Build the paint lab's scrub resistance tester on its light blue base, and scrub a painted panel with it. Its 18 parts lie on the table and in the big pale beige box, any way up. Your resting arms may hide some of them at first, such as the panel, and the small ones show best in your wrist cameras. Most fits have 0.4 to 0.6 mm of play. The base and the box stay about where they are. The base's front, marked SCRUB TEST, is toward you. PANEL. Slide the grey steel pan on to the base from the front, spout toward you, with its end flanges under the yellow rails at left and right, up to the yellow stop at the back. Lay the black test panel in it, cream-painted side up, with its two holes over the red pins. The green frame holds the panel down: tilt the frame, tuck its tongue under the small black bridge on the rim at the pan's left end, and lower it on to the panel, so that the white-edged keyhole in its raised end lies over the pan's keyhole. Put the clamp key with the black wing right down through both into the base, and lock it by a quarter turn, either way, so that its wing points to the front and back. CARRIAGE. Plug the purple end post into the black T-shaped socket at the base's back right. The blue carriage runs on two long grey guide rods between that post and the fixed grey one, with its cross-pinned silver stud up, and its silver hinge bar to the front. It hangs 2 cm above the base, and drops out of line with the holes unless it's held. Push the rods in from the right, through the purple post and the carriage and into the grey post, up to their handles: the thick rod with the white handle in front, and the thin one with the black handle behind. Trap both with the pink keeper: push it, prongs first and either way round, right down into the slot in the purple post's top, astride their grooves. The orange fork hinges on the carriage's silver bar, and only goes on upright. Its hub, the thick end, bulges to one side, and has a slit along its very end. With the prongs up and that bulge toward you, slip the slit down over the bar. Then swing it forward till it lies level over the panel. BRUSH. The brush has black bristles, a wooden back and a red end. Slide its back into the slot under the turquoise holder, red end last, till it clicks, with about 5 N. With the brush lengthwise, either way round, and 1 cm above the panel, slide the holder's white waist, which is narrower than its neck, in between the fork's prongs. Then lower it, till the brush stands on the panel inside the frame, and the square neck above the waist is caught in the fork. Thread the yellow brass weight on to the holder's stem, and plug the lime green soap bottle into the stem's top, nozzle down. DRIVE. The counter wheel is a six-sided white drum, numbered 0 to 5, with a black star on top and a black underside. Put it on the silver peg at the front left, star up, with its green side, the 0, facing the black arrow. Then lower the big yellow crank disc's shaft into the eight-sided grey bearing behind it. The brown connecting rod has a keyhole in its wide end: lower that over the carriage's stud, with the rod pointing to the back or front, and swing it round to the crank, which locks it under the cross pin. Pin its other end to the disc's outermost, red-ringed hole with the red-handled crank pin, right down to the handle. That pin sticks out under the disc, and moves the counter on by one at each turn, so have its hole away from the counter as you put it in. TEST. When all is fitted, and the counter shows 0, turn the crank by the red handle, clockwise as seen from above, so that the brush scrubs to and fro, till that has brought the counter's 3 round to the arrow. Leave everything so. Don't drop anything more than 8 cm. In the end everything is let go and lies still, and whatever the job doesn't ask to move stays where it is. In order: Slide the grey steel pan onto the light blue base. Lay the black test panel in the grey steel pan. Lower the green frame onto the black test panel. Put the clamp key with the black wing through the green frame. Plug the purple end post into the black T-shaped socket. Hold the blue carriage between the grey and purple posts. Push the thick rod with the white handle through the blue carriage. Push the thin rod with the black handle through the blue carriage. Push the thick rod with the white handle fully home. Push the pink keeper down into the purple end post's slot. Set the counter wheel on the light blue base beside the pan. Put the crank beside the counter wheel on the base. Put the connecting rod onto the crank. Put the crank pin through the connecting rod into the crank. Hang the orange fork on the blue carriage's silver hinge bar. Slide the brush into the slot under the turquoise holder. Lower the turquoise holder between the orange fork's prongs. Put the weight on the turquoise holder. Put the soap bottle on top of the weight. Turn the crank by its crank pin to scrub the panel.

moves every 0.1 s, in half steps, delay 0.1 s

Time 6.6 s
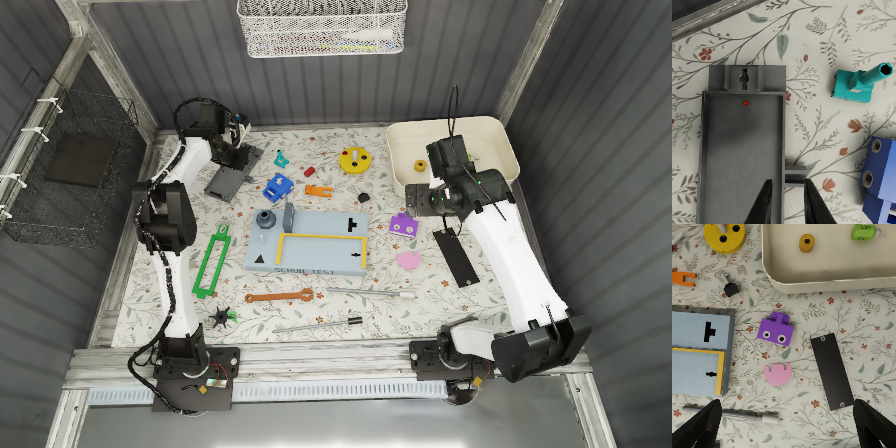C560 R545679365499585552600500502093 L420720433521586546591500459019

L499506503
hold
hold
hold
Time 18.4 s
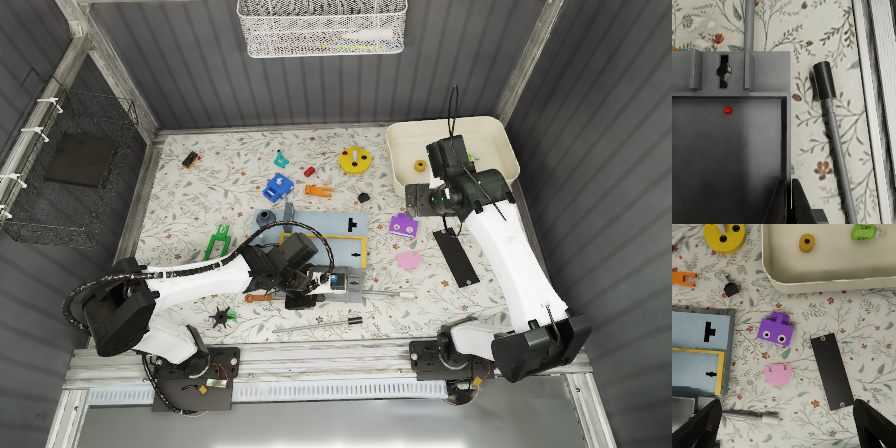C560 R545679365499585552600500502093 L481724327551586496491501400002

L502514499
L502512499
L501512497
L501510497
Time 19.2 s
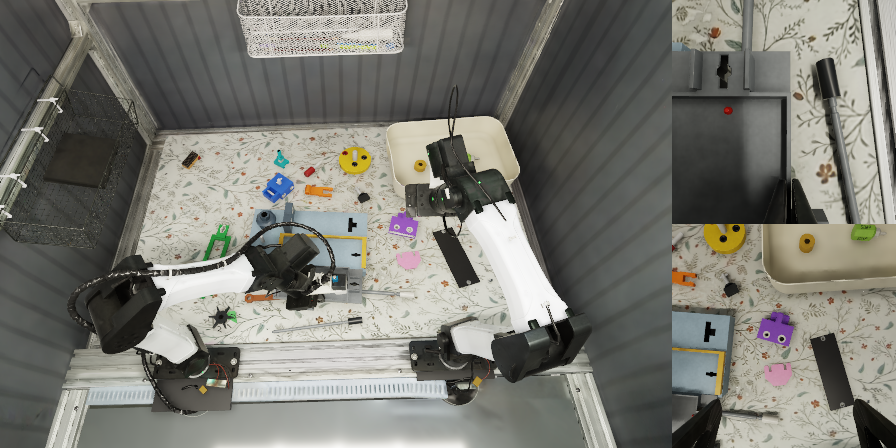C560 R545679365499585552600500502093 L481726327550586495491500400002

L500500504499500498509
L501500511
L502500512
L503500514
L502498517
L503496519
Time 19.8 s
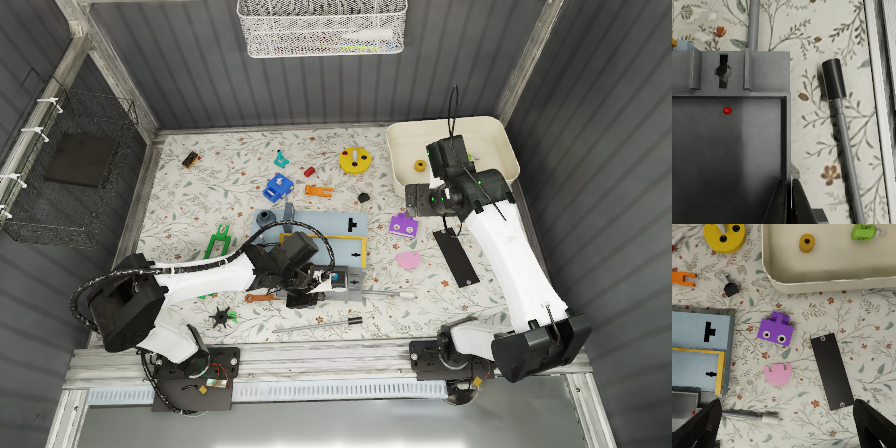C560 R545679365499585552600500502093 L481726329551586495492498400003

L502496524
L502494529
L501494527
L501494527
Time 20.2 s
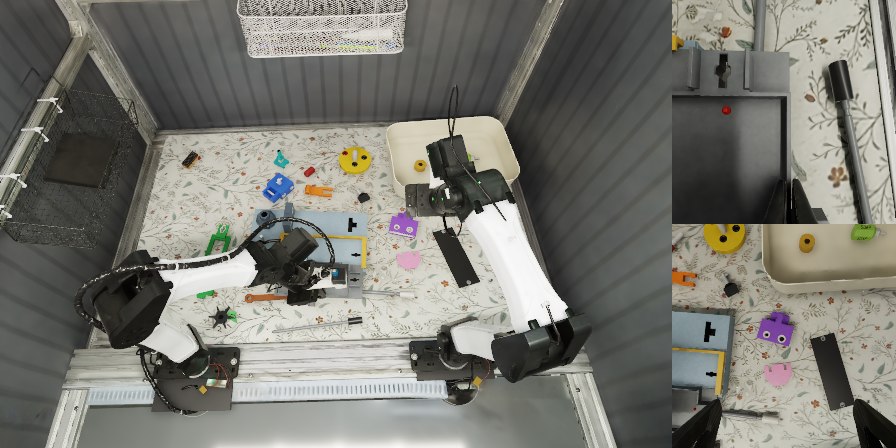C560 R545679365499585552600500502093 L482727331552585493492497400003

L502494529
L503494530
L503494535506500503500
L502494538508498502500
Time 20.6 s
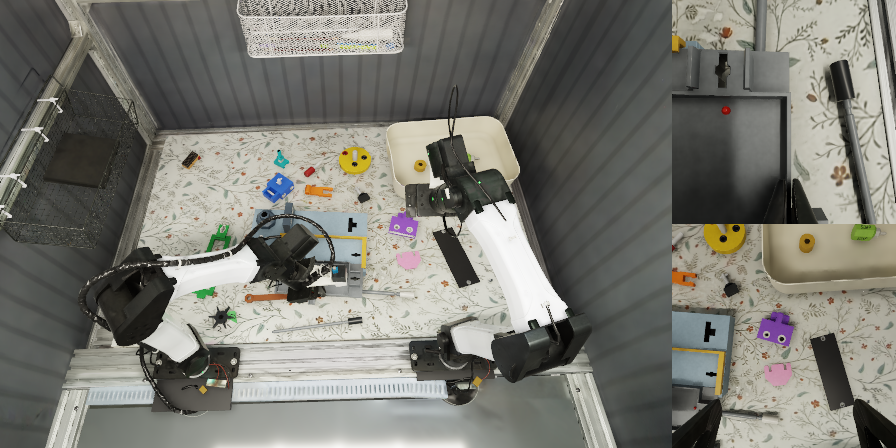C560 R545679365499585552600500502093 L482727331551585491491495401003

L503494539510498502500
L502494542512498501500
L504494546512498501500
L503494548512498501500
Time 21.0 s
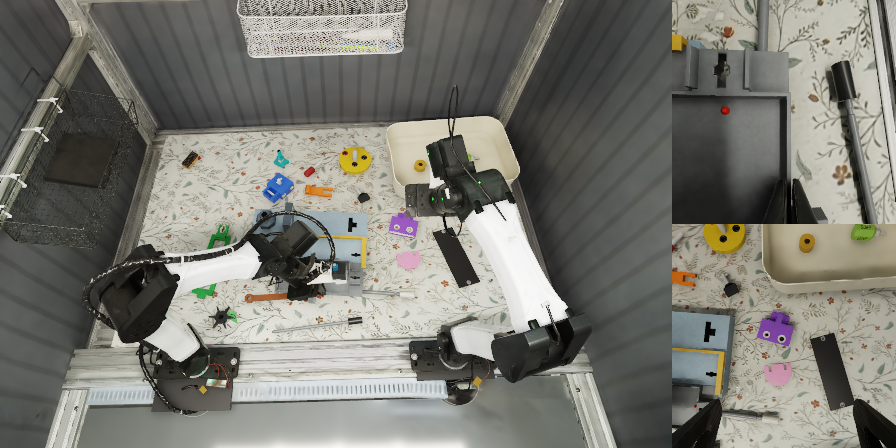C560 R545679365499585552600500502093 L482727333551585489491493401003

L504494550513498502500
L505496552514498501500
L500500500500500500500
L500500500
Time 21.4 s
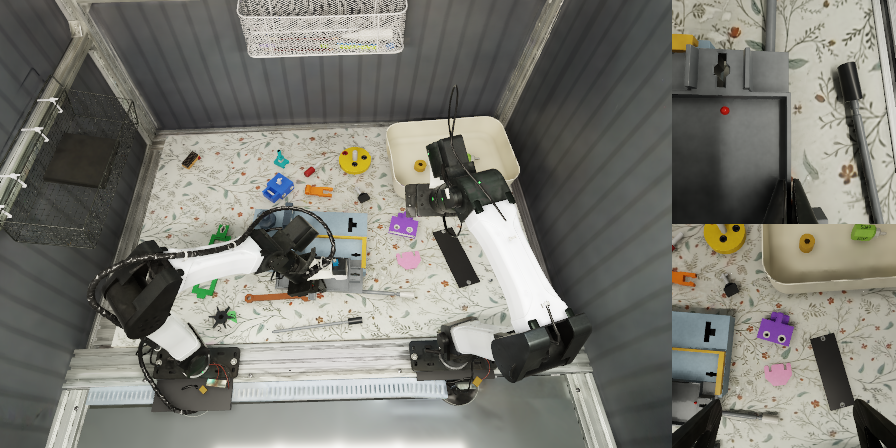C560 R545679365499585552600500502093 L482726334551585487491491401003

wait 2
L497498499510498502500
L496496493520498503500
L495496496520498503500
L495496498514498506500
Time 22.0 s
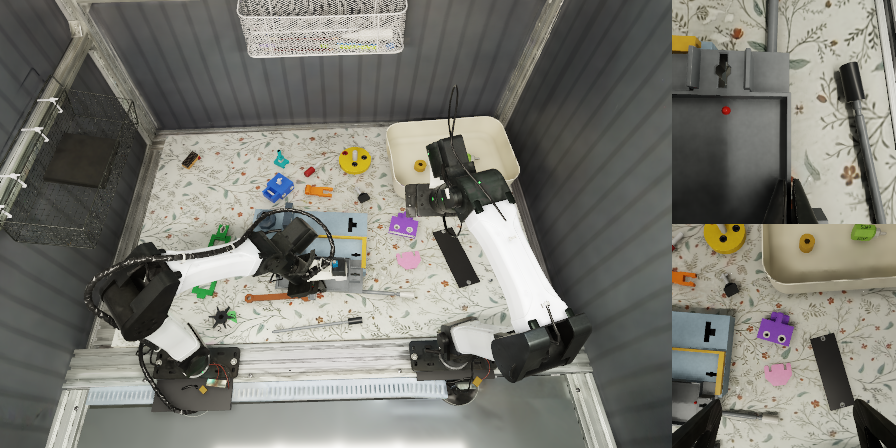C560 R545679365499585552600500502093 L482726334552585493491497400003

L495496498506498503500
L494496501504498503500
L494496501
L494496501
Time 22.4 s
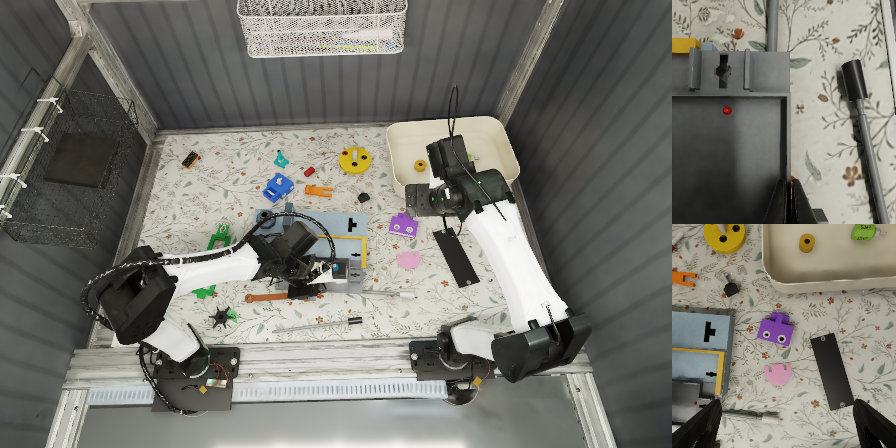C560 R545679365499585552600500502093 L482726334551586494491498400003

L494496501
L495496498
L495498498
L495500498
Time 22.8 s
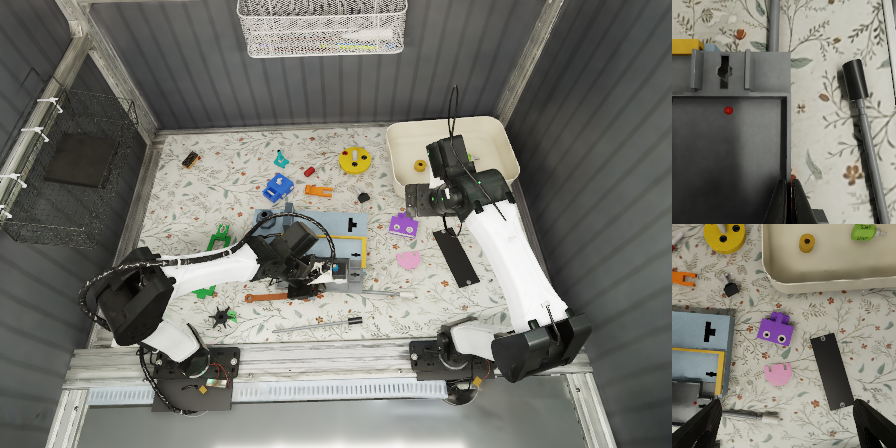C560 R545679365499585552600500502093 L482726334551586495491500400003

L496500497
L496500497
L498500496
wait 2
L498500505
L499500512
L500500513
L501500520
L502500524
L503500528
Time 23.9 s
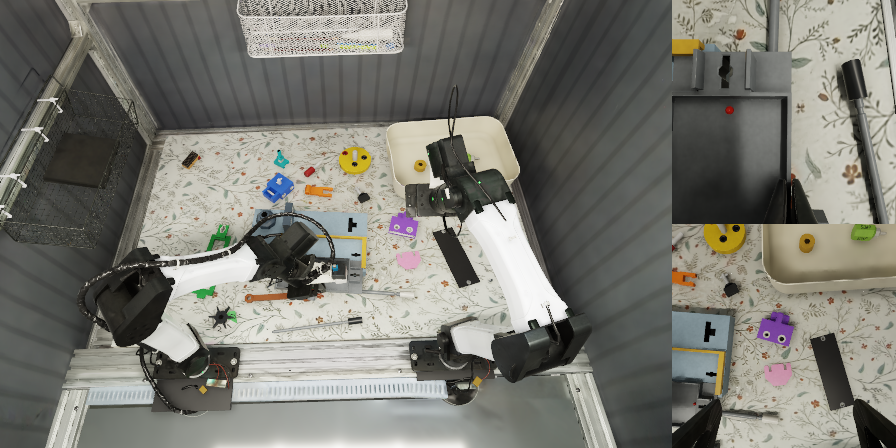C560 R545679365499585552600500502093 L482726334551586495491499400003

L504502532
L503504535
L503504535
L503504539
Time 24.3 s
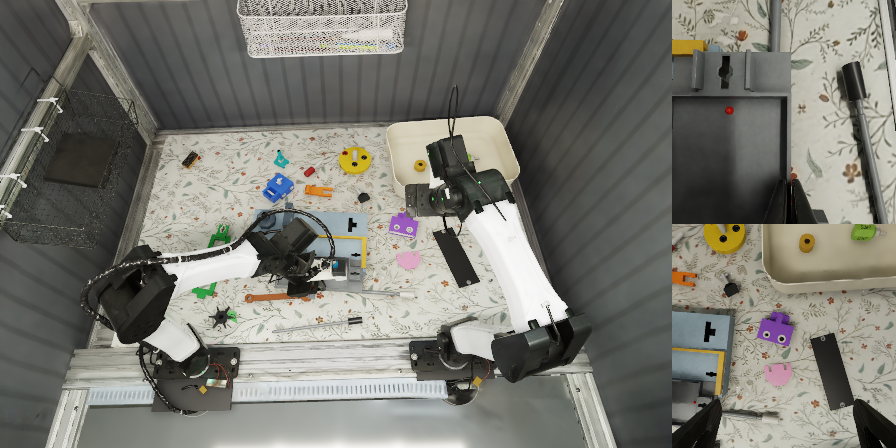C560 R545679365499585552600500502093 L482725335551586492491496400003

L503504544507498501500
L502504546508498502500
L503504553510498502500
L504504559512498501500
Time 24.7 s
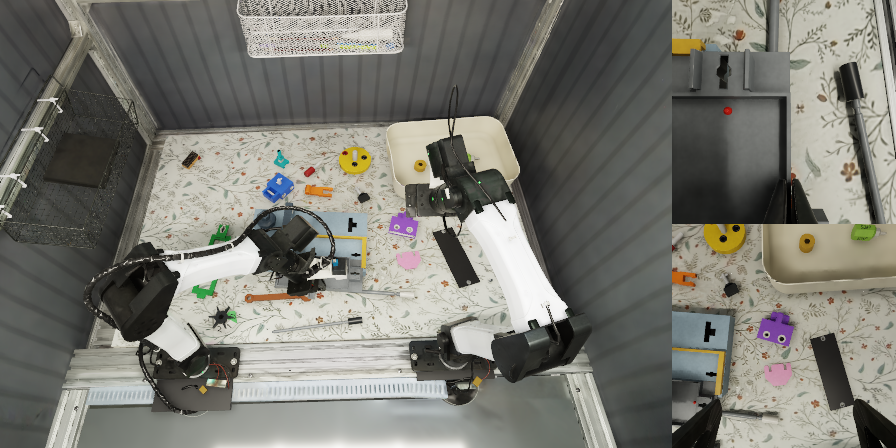C560 R545679365499585552600500502093 L482725335551585489490493401003

L503504562514498501500
L504504568516496500500
L500500500500500500500
hold
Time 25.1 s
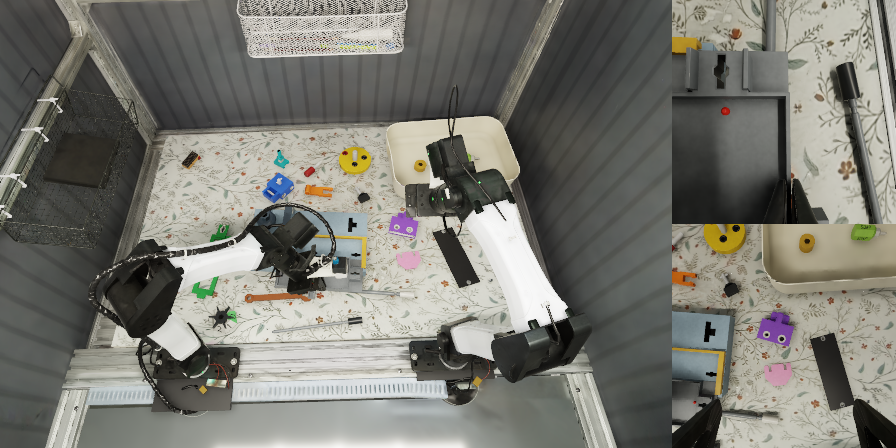C560 R545679365499585552600500502093 L482725335550585486490490401003

hold
L498502505
L498502505
L498502505
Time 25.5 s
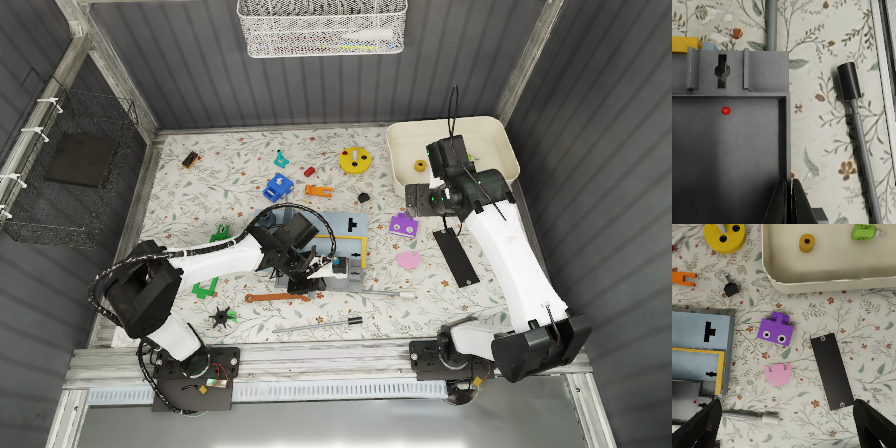C560 R545679365499585552600500502093 L482725335550585487490491401003

L498504501510498502500
L498508496521496500500
L500506496518498500500
L502504504511496499500
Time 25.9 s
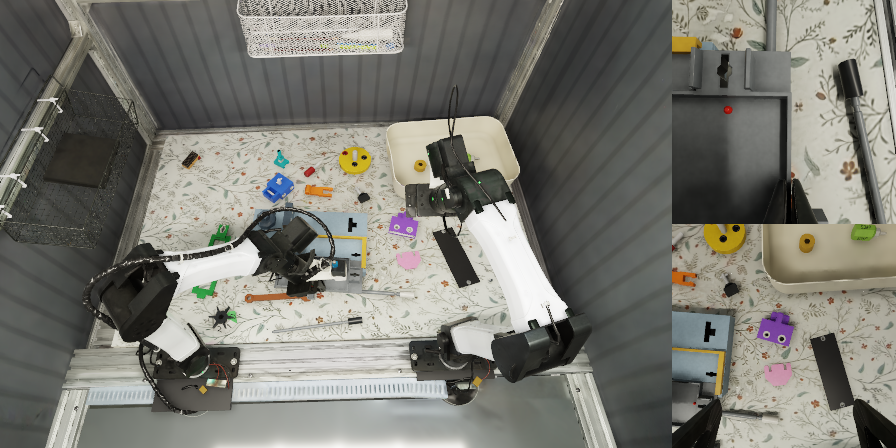C560 R545679365499585552600500502093 L481726334551586491490496401003

L505502509
L505502509
L504502507
L503504505
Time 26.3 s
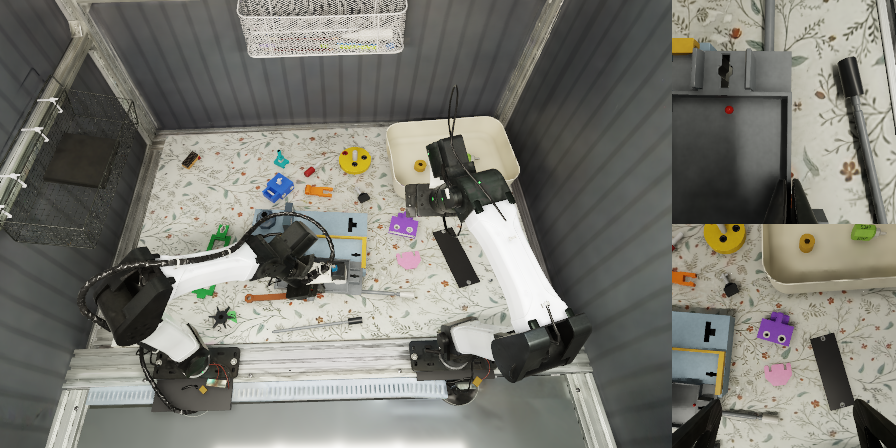C560 R545679365499585552600500502093 L481726333551586494490499401003

L503504505
L502504504
L501504502
L501504502
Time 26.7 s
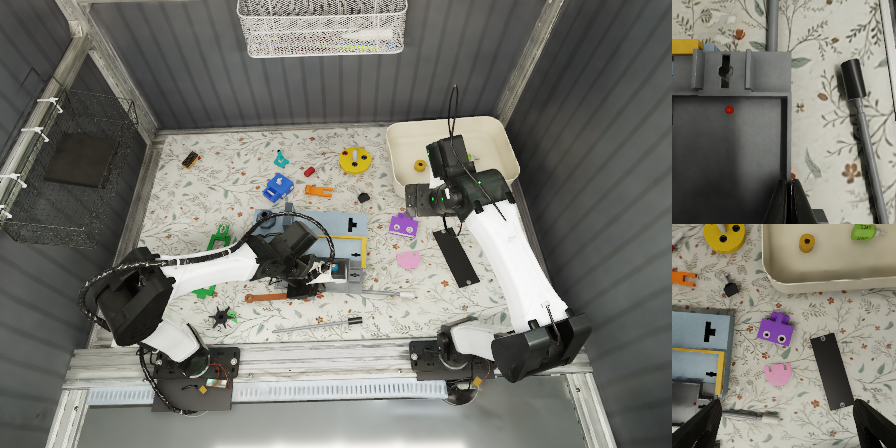C560 R545679365499585552600500502093 L482726334551586495491499400003

hold
hold
hold
hold
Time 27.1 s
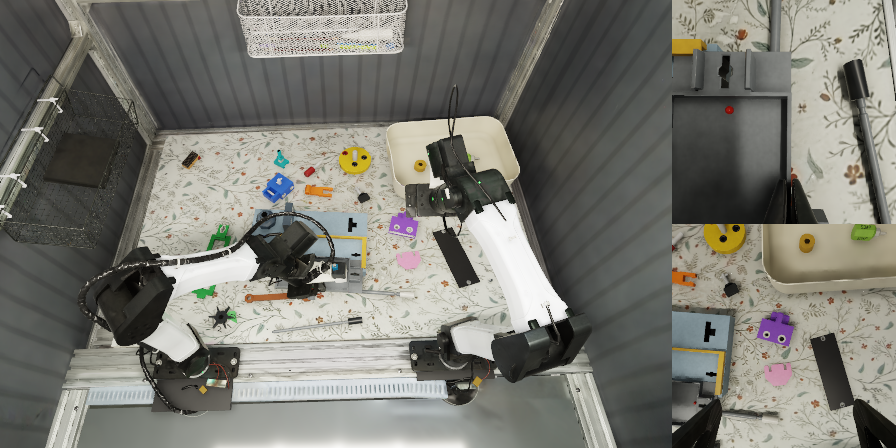C560 R545679365499585552600500502093 L482726334551586495492500400003

L498502505
L498502510
L499502512
L500500518
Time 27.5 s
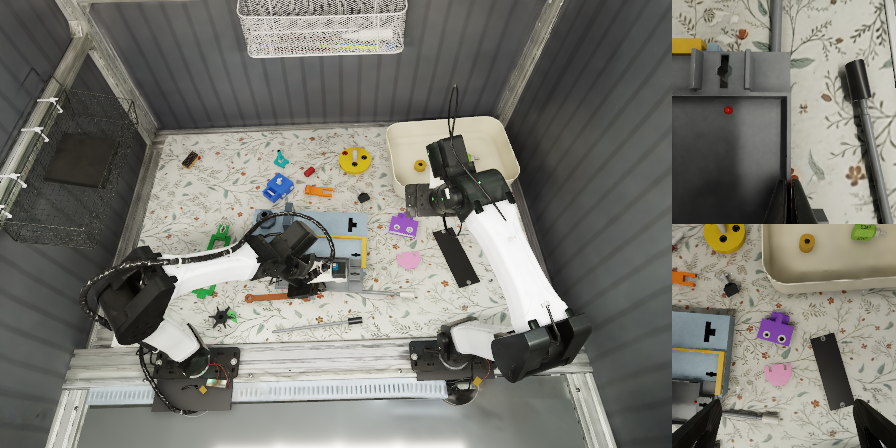C560 R545679365499585552600500502093 L482726335552585495492499400003

L501498522
L500498521
L500498525
L502498529
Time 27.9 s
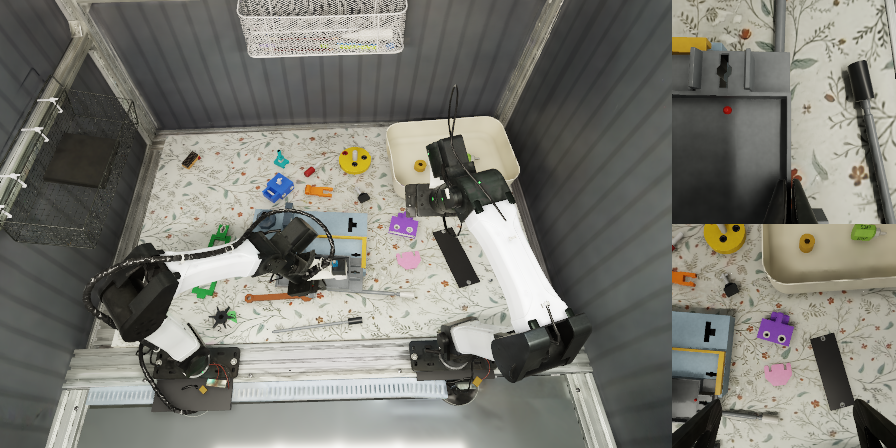C560 R545679365499585552600500502093 L482726336552585493491497400003

L502498529
L501498531506500503500
L501498531506500503500
L501498531506500503500
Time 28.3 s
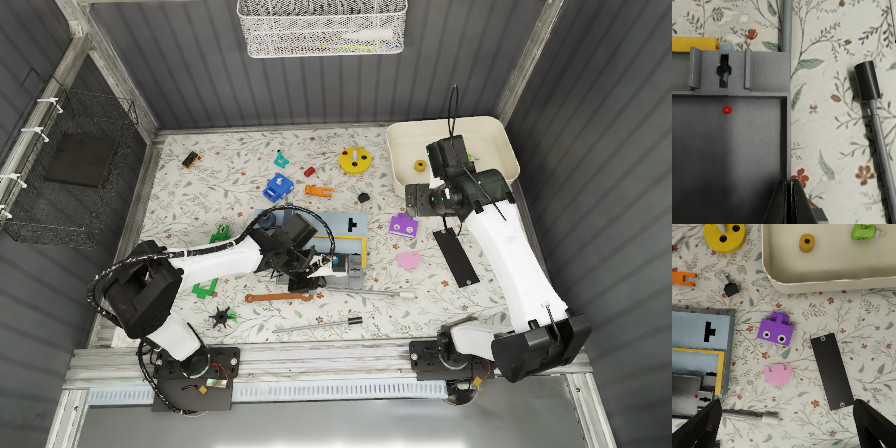C560 R545679365499585552600500502093 L482726338552585493492496400003

L501498531505500502500
L502498529
L501498527
L501498527
